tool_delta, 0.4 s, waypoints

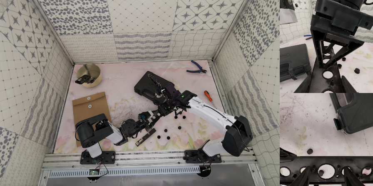R 123 841 384, -27 94 23, 82 10 57, 56. L 68 849 345, 82 8 56, 56 5 -83, 49. Camera 977, -2 86 51, 100 2 0

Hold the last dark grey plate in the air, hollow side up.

R500500462501505507501 L500479501507501500475
